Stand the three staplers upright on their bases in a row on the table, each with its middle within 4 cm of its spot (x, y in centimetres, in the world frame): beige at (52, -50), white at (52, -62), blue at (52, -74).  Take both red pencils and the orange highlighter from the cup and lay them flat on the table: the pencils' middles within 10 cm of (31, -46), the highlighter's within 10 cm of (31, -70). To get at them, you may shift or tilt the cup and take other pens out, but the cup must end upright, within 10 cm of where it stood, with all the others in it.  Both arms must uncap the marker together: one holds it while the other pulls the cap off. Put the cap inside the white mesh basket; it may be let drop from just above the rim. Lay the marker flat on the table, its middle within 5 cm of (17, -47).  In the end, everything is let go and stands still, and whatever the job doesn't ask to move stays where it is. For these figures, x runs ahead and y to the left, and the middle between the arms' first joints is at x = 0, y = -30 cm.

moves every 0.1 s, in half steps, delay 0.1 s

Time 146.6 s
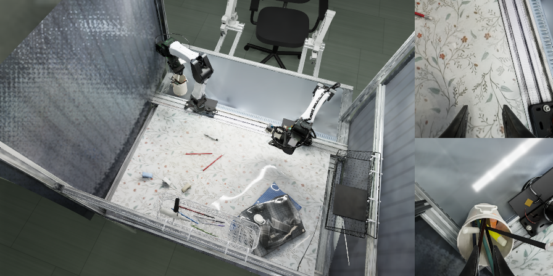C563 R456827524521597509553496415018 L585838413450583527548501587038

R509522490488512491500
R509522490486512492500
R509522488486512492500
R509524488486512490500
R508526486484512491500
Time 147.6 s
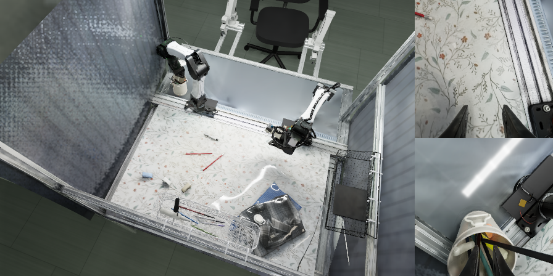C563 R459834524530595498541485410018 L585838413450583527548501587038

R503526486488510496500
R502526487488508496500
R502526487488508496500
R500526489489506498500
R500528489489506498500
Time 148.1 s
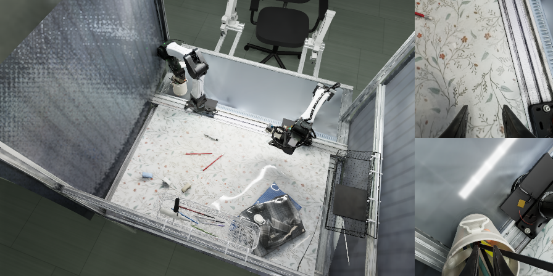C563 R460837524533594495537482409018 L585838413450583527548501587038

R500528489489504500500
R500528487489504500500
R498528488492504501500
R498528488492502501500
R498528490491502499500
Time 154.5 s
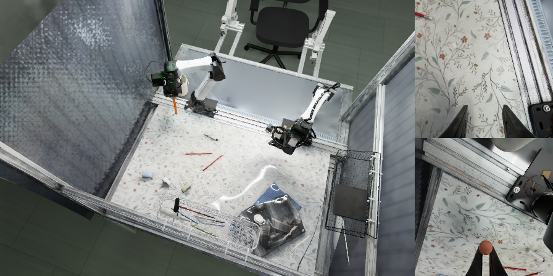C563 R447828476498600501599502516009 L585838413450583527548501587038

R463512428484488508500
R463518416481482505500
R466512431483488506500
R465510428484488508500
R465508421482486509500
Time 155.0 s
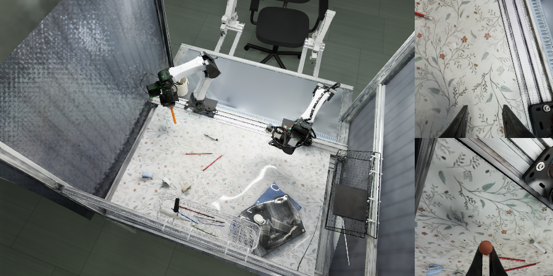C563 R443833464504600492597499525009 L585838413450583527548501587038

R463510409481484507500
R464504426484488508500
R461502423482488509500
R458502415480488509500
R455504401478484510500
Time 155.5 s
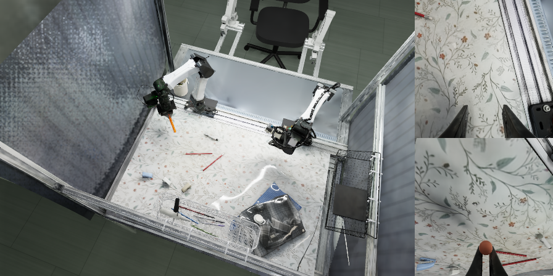C563 R441839452509599487594496533009 L585838413450583527548501587038

R459498417481488511500
R460506421481488511500
R461516423480488509500
R460530414481484507500
R464518430482488509500
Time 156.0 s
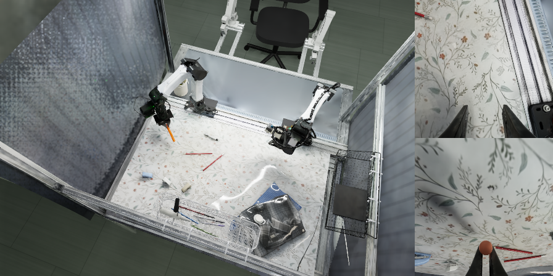C563 R438847439515597481591494542009 L585838413450583527548501587038

R465522440483488511500
R467524450483488513500
R471534455485486512500
R479532465488486509500
R481524473489488510500
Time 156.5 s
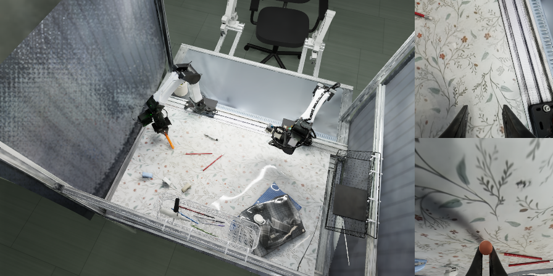C563 R435856432519595477589494546009 L585838413450583527548501587038

R478518476490490512500
R480518480491492512500
R480516482491494512500
R479510482491494512500
R477506485491496512500
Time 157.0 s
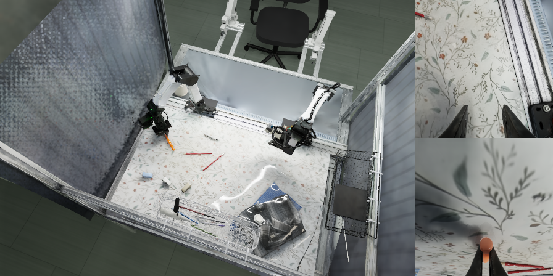C563 R435862431519595476587495549009 L585838413450583527548501587038

R477508485493496511500
R480510486495496508500
R479510489495496508500
R481506488495496508500
R481500488495498510500
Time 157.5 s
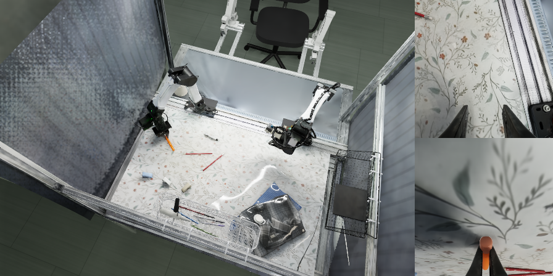C563 R435864431520595475586495550009 L585838413450583527548501587038

R483500489495496510500
R483500489495496510500
R483500489495496510500
R483500489495498510500
R483500489495498510500
R483500489495498510500
R483500489495496510519
R483500489497496510519
R483496489497496510511
R483494489496498508500
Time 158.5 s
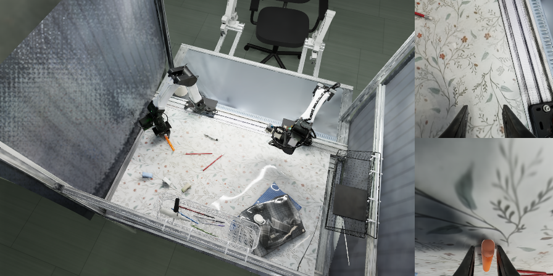C563 R434865430519595474586497550027 L585838413450583527548501587038

R485494495498498507500
R490494497
R491484499
R492472501
R493448505
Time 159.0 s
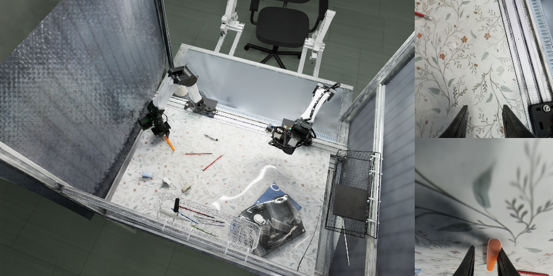C563 R433864429516595472586500551027 L585838413450583527548501587038

R498430511
R498408518
R500394523
R503398526
R510410528
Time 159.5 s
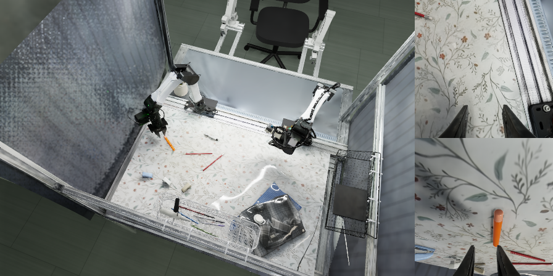C563 R429851429514595471586503552027 L585838413450583527548501587038

R516442526504500494500
R518468521504500494500
R520484518504502494500
R513486512
R508484510
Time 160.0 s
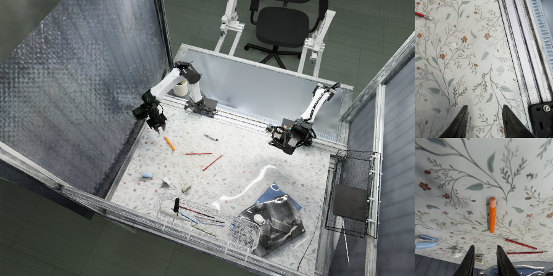C563 R430844431516595473585500552027 L585838413450583527548501587038

R505484509
R503486508
R499488504
R499494503
hold
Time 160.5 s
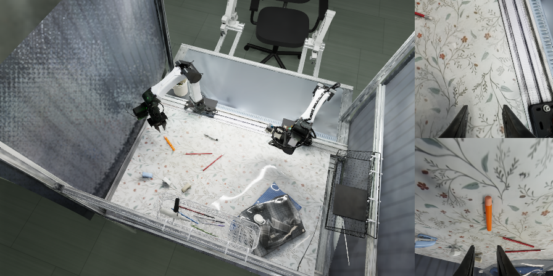C563 R431842432517595473586500551027 L585838413450583527548501587038

hold
hold
hold
hold
hold
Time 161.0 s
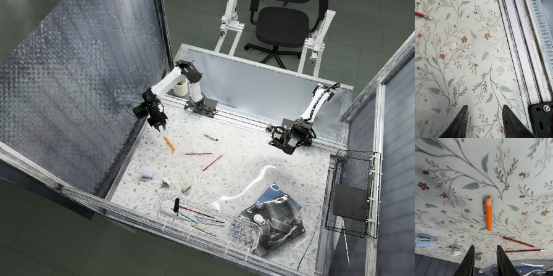C563 R431842432516595473586500551027 L585838413450583527548501587038

hold
hold
hold
hold
hold
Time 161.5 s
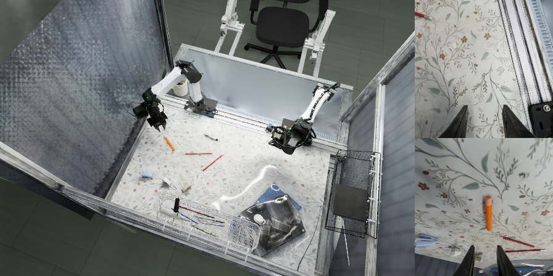C563 R431842432516595473586500551027 L585838413450583527548501587038

hold
hold
hold
hold
hold
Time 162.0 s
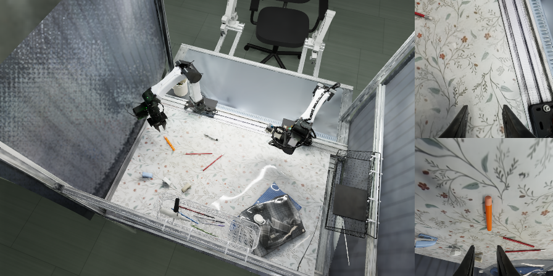C563 R431842432516595473586500551027 L585838413450583527548501587038

done
